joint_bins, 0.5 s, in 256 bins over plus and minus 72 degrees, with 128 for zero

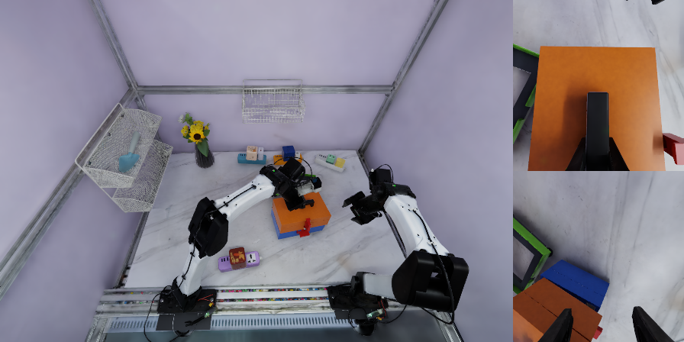R joints -11 75 62 -61 -13 51, 269 -313 142, 29 18 -94, -81 -48 -34, 55. L joints -48 121 112 -53 21 23, 295 -125 160, 3 -57 -82, -98 -18 9, 16. Camera -128 63 874, 64 -1 -77, -2 -100 0

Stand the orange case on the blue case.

128 128 128 128 128 128 155 128 128 128 128 128 128 0
